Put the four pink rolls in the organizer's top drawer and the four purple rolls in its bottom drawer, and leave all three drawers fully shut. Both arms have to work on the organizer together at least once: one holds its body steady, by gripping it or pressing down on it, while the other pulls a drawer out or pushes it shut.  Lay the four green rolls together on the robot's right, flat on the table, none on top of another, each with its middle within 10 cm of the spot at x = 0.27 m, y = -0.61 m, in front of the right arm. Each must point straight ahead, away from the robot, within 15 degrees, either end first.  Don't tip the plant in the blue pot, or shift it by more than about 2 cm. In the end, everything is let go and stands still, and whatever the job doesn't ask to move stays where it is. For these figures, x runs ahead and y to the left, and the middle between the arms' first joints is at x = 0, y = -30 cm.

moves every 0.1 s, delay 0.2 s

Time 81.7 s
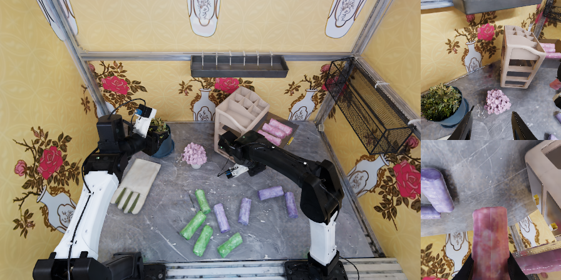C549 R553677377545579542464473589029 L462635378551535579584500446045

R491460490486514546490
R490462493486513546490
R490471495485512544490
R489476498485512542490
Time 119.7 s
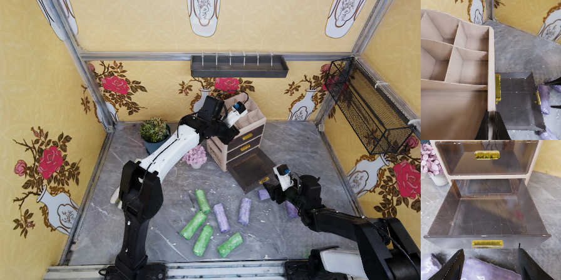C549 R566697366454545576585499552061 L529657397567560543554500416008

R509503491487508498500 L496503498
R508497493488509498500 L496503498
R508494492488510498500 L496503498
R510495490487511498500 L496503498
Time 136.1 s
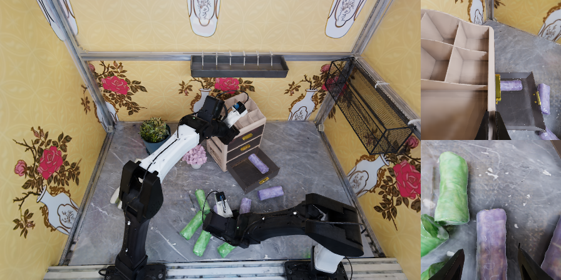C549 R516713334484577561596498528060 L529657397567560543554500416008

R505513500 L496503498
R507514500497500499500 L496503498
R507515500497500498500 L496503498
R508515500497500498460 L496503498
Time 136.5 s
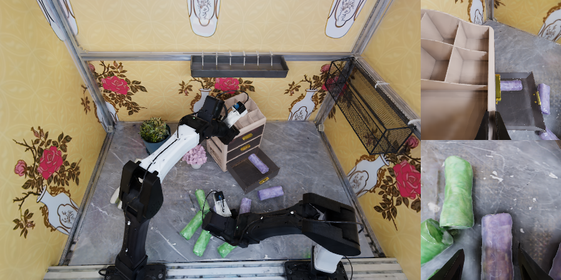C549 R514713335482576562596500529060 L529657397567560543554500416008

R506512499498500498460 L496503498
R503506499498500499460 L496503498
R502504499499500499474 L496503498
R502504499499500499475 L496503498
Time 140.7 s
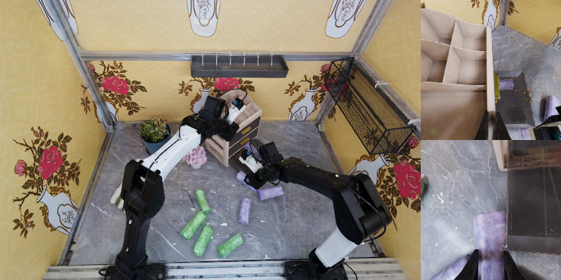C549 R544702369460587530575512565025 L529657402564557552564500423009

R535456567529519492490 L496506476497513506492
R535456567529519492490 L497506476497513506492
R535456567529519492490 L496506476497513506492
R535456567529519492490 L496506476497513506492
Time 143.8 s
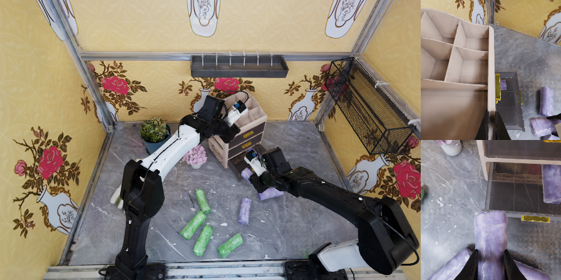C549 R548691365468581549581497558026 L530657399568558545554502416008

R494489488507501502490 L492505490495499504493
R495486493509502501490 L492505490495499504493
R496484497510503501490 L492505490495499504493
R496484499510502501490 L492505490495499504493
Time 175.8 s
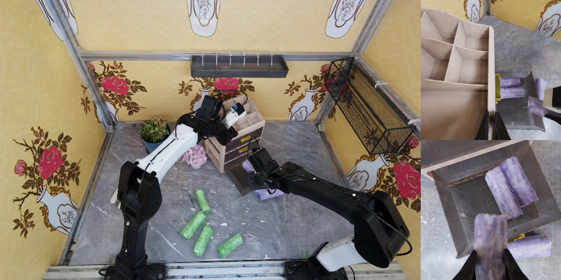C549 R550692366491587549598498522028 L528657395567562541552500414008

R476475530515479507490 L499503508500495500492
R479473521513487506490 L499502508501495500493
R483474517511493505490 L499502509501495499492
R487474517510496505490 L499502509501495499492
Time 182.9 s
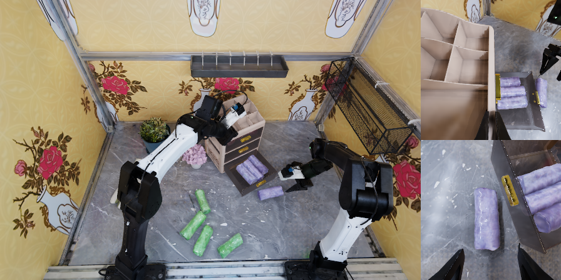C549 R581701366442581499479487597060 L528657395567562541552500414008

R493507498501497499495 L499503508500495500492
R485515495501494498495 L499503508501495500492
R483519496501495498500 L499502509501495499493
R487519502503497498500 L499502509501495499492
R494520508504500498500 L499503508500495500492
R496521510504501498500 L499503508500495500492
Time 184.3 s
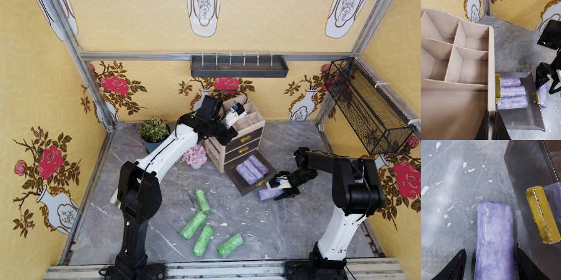C549 R571713363443582495474487596056 L528657395567562541552500414008

R500507505 L499503508500495500492
R500508504 L499502508501495500492
R500507503500500499460 L499502509501495499492
R501504502500500499460 L499502509501495499492
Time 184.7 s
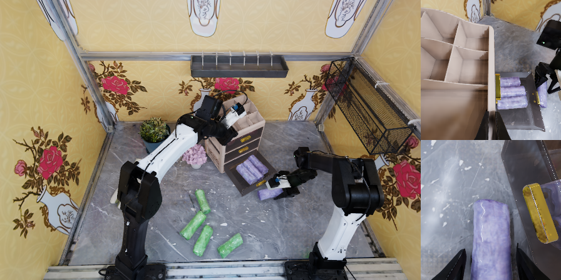C549 R571714364443582496474486596056 L528657395567562541552500414008

R501502502500500499463 L499503508501495500492
R501502502501500499472 L499503508501495500492
R501502502501500499472 L499503508500495500492
R501502501500500499472 L499502508500495500492
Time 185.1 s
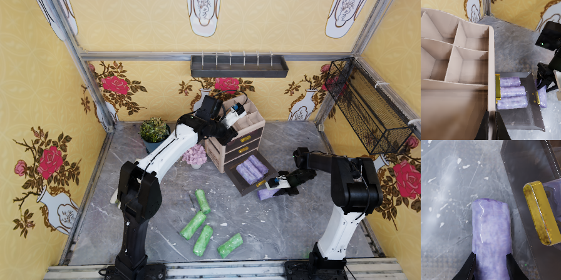C549 R571715364443582496474487596028 L528657395567562541552500414008

R501502501 L499502508501495500492
R501502501 L499502509501495499492
R502502501 L499502509501495499492
R501502501 L499502508501495500492
R501501501 L499503508501495500492
L499503508500495500492
L499502508500495500493
L499502508501495500492
L499502509501495499493
L499502509501495499492
L499503508501495500493
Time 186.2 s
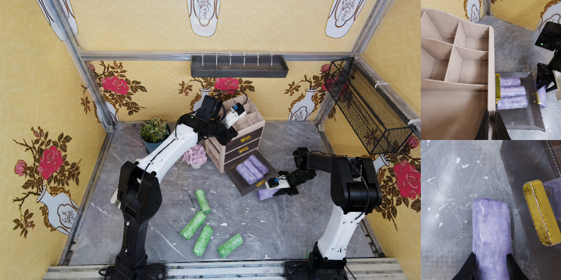C549 R571715364443582496475487596028 L528657395567562541552500414008

L499503508501495500492
L499503508500495500493
R509484500 L499502508500495500493
R516468500 L499502508501495500493
R521450499 L499502509501495499492
R521436496 L500502509501495499492
R513431492501499503490 L499503508501495500492
R504433488500499504490 L499503508501495500492
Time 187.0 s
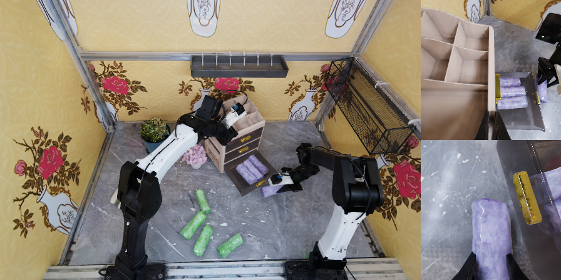C549 R576709367446584496474488596028 L528657395567562541552500414008

R495441486496503504490 L499502508501495500492
R490445487494508503490 L499503508500495500492
R482455490492513501490 L499503508500495500492
R476463494492517500490 L499502508501495500492
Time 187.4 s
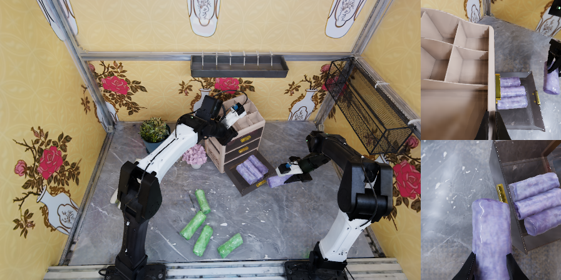C549 R579693368446584498475486596028 L528657395567562541552500414008

R469474497490525503490 L499502509501495499492
R468481501489532505490 L499502509501495499492
R465487507488541508490 L499503508501495500493
R460491510487546511490 L499503508500495500493
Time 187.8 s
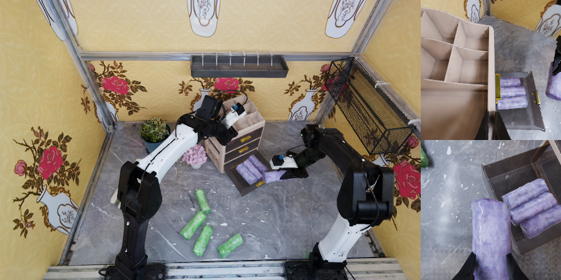C549 R572687367449586499490496599028 L528657395567562541552500414008

R454493514487549513490 L499503508500495500492
R452492519489550514490 L499503508501495500492
R450491523490551515490 L499502509501495499493
R451490527491552514490 L499502509501495500492
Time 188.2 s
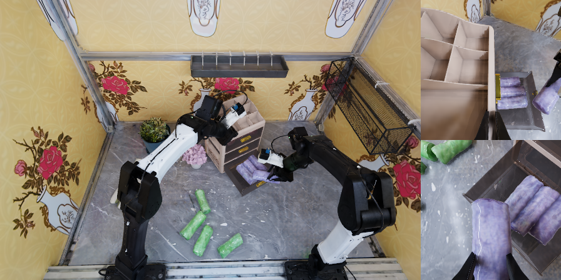C549 R561689366448585506530512595028 L528657395567562541552500414008

R456489528492549514490 L499503508500495500492
R460487528494546513490 L499503508500495500492
R473486524497536512490 L499502508501495500492
R482487520499527510490 L499502509501495499492
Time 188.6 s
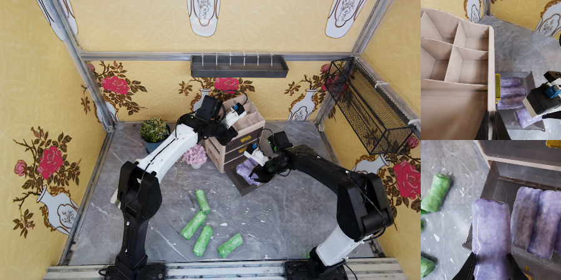C549 R546693369449584517567526569028 L528657395567562541552500414008

R492488515501517508490 L499502509501495499493
R495489511502510506490 L499503508501495500492
R495490507503504505490 L499503508501495500492
R495490505504501505490 L499503508500495500492
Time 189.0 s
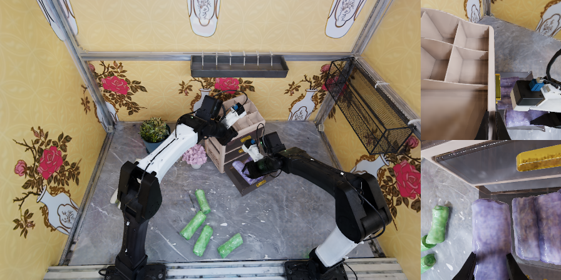C549 R540692372452583527582532548028 L528657395567562541552500414008

R495490505505500505490 L499503508500495500492
R495490505505499505490 L499502508501495500492
R495490503504499504490 L499502509501495499493
R496490502503499504490 L499502509501495499492
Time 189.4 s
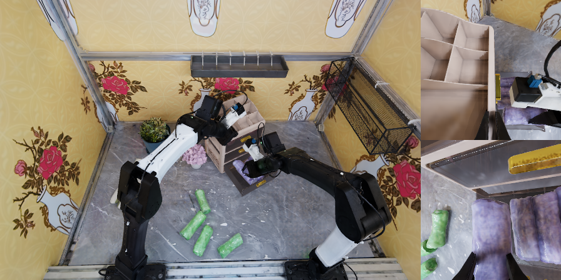C549 R540692373452583529583533545028 L528657395567562541552500414008

R497491500502499503490 L499503508500495500492
R498493499502499502490 L499503508501495500493
R499494499 L499502508501495500493
R500496499 L499503508501495500492
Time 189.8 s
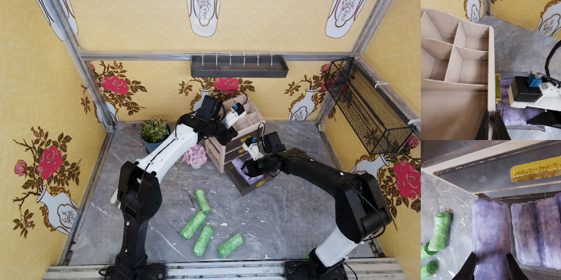C549 R539691374450581530582534546028 L528657395567562541552500414008

L499502508500495500493
L499502508500495500492
L499502508501495500492
L499502509501495499492
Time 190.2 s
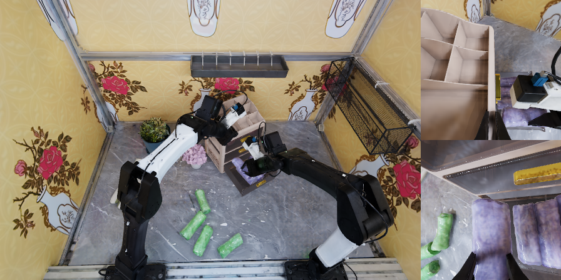C549 R539690374449580531581534547028 L528657395567562541552500414008

R499515500498499499490 L499502509501495499492
R497528501497498498490 L499502508501495500492
R495542502495498497490 L499503508501495500492
R493552503494497496490 L499503508500495500492
R493548501495497497490 L499503508500495500493
R493538500498498498490 L499502508501495500492
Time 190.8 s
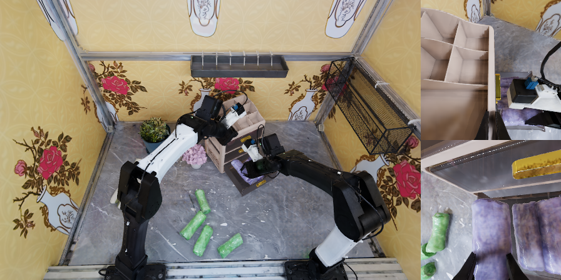C549 R538698374450582528582535546028 L528657395567562541552500414008

R495522502 L499502509501495499492
R495513503 L499502509501495499492
R497510504 L499503508501495500492
R498511501 L499503508500495500492
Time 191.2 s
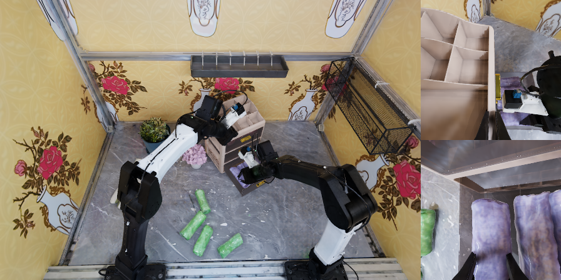C549 R537705373450583525581535547028 L528657395567562541552500414008

R499512499498499498516 L499503508500495500492
R500513499497499498516 L499502508501495500492
R500513498497499498514 L499502509501495499493
R500513498497499498500 L499502509501495499492
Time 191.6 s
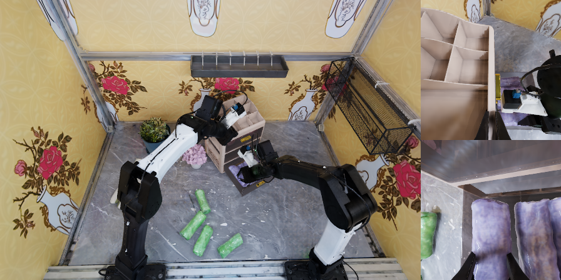C549 R537704374449582527581534548036 L528657395567562541552500414008

R500510499 L499503508500495500492
R500505500 L499503508501495500493
R504488498501500500500 L499503508501495500492
R508472496503501501500 L499502508501495500493
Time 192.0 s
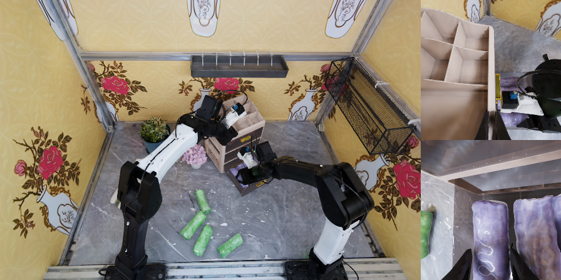C549 R537707374450583525581534547043 L528657395567562541552500414008

R515452492506502502518 L499503508500495500493
R521434488509503503518 L499503508500495500492
R524434481512502503510 L499502508501495500492
R529447476513502501500 L499502509501495499492
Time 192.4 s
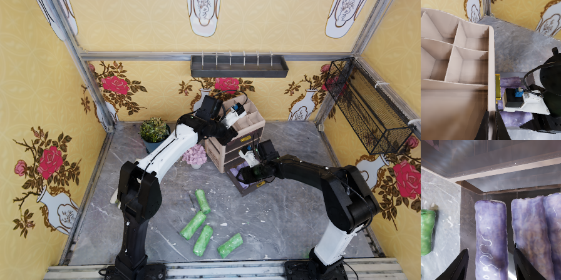C549 R539701374451582529582533547055 L528657395567562541552500414008

R533464472513502498500 L500502509501495499492
R537472474513504497500 L499503508501495500492
R537469477515504496500 L499503508501495500492
R538465480517505496500 L499502508501495500492
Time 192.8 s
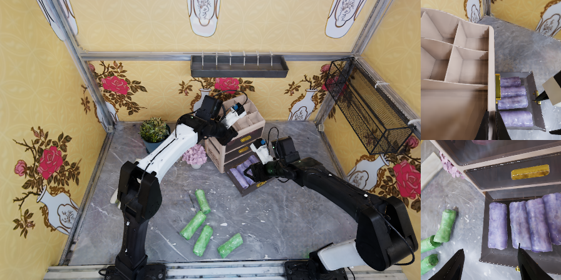C549 R545682367447574542581528552060 L528657395567562541552500414008

R538465481519505496500 L499502508500495500492
R537469480519505496500 L499502508500495500492
R537483479518505495507 L499502508501495500492
R536494480517505495507 L500501509501495499492
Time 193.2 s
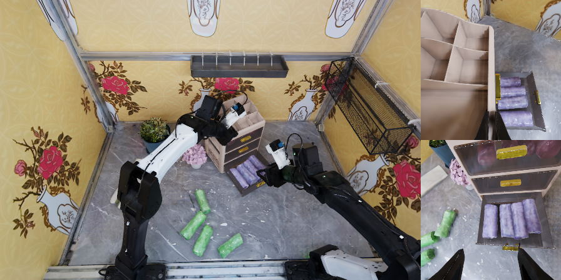C549 R555670361449564557582517554060 L528657395567562541552500414008

R526528490514505495510 L500502509501495499492
R514552502512504496507 L499502509501495499492
R503563514509503498500 L499502508501495500492
R498556522509503499500 L499503508500495500493
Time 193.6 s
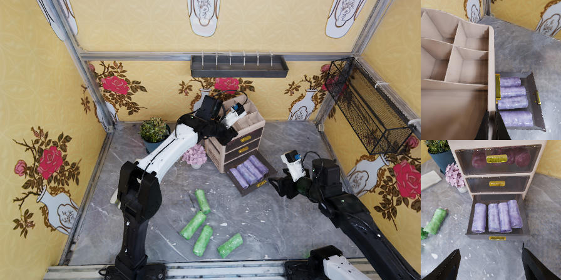C549 R565675354453556569584505553073 L528657395567562541552500414008

R495533528512503501500 L499503508501495500492
R494518529515503502500 L499502508501495500492
R495507528516504503500 L499502508501495500492
R495503526516503503500 L499503508500495500492
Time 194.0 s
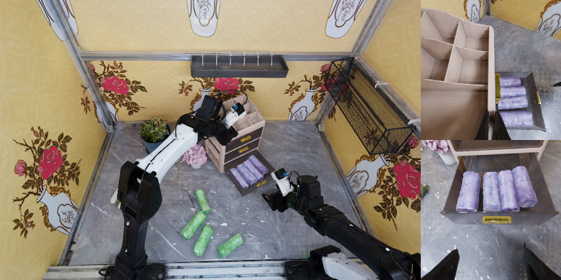C549 R564699355455562564585506553073 L528657395567562541552500414008

R497499522513504503500 L499502508500495500492
R498496519512504503500 L499502508501495500492
R499490516511504503500 L500502509501495499492
R501490512509503503500 L500502509501495499493
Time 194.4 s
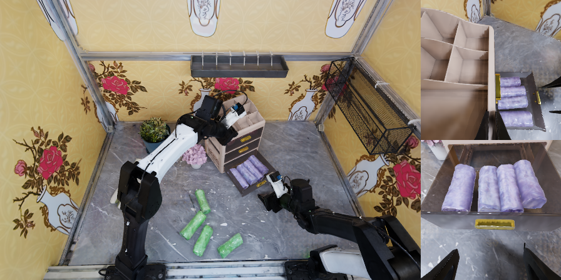C549 R562707359455559567584503553073 L528657395567562541552500414008

R502490508507503503500 L499502508501495500492
R503492506505503502500 L499503508501495500493
R504494504503503502500 L499503508501495500492
R504495503502503501500 L499502508500495500492
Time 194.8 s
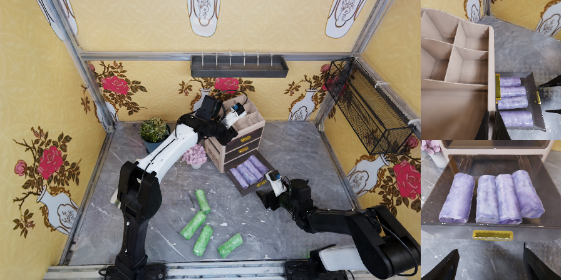C549 R561706362454554571584501553073 L528657395567562541552500414008

R504496502502503501500 L499503508500495500492
R504496502502503501500 L499502508501495500493
R504496502502503501500 L500502509501495499492
R503496502502503501500 L500502509501495499493
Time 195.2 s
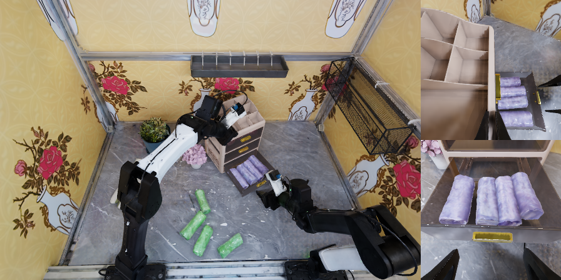C549 R561706362454553571585501553073 L528657395567562541552500414008

R502496502 L499503508501495500493
R501497502 L499503508501495500492
R501498501 L499502508501495500492
L499502508501495500493
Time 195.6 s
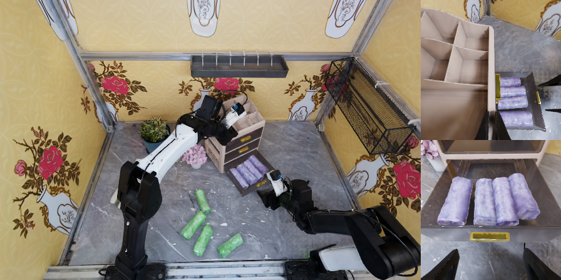C549 R562705363456552573586501551073 L528657395567562541552500414008

L499503508500495500492
L499503508500495500492
L499502508501495499493
R497500504 L499502509501495499493
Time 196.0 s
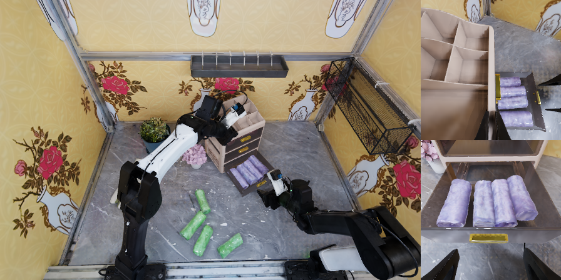C549 R562705363456551574586501551073 L528657395567562541552500414008

R495500508 L499502508501495500492
R493500513 L499503508501495500492
R490499517 L499503508500495500493
R487495520 L499503508500495500492
R487494521 L499502508501495500492
R485495524 L499502509501495499492
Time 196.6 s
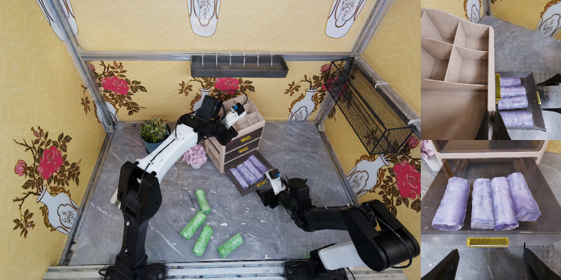C549 R561706365457553573586501551073 L528657395567562541552500414008

R484496527503500501500 L499502509501495499492
R480495533504499502500 L499503508501495500492
R478494536505499503500 L499503508500495500492
R475493540505499503500 L499503508501495500492
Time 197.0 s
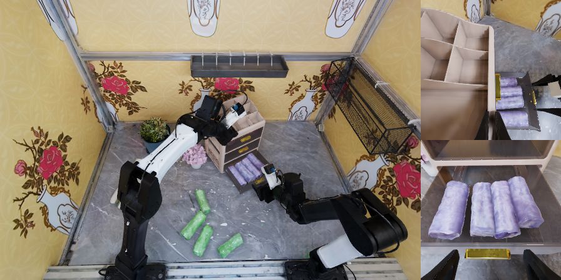C549 R557706371457553573586501551073 L528657395567562541552500414008

R474492542506500503500 L499503508501495500493
R472492543506500503500 L499502508501495500493
R472492544506500503500 L499503508500495500493
R476493538506500503500 L499503508500495500493
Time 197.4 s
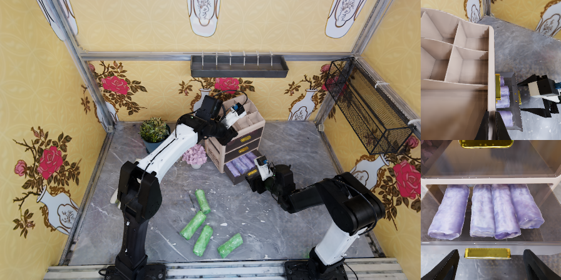C549 R551707382455550574586501551073 L528657395567562541552500414008

R480494531505500503500 L499502508501495500492
R484496523503499502500 L499502509501495499492
R486497520 L499502509501495499492
R486498519 L499503508500495500493
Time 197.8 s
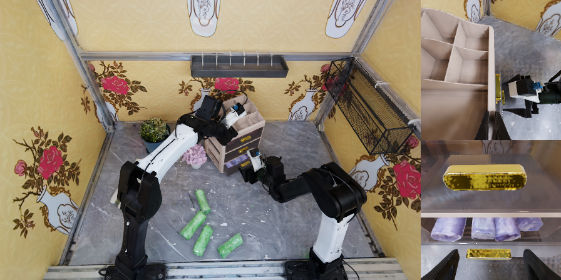C549 R544706392454546576586501551073 L528657395567562541552500414008

R487500516 L499503508501495500492
R490504511 L499502508501495500493
R492506506 L499502508501495500493
R494507504 L499503508500495500492
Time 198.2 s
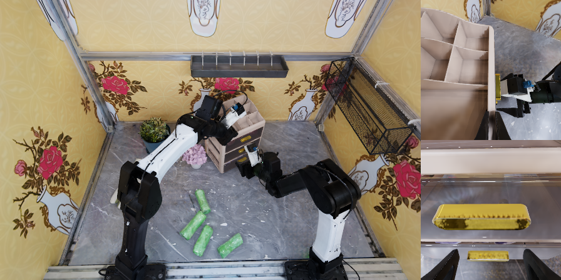C549 R542703398453542578586501551073 L528657395567562541552500414008

R494507503 L499502508501495500492
R494507504 L500502507500496499492
R494507504 L500502507500496499492
R494507503 L500502507500496499522
R495506502 L499501506500497499522
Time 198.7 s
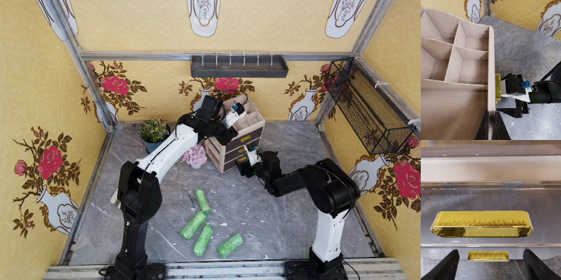C549 R541703399454542578586501551073 L528657395567562541553500415008

R505504484 L499501504500499500518
R516502468 L495501506
R511497446 L496488504504499497500
R500482436501500501500 L497476503507500492500
